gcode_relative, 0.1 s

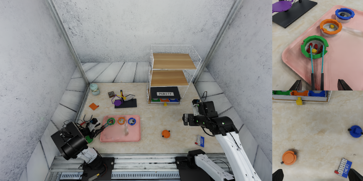R 202 -287 238, 55 0 -84, 0 -100 0, 93. L 226 329 60, 53 -68 -51, -80 -60 -2, 50. Camera -135 56 890, 66 0 -75, -1 -100 0

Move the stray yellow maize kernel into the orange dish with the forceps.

T2 G91 G1 X3.5 Y-1.3 Z-4.7 A0.0 B0.4 C0.3 S49.7
